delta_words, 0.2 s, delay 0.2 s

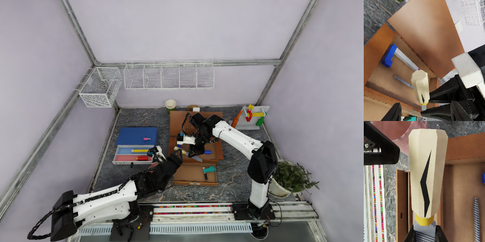R 38 725 362, -47 85 -25, 6 32 95, 20. L -33 681 339, 34 36 87, 53 -84 14, 54. Camera 888, -1 77 63, 100 1 0

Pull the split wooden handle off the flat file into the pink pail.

R left 1 up 2 away 1 tipaway 0 close 20 L away 2 tipaway 0 open 1
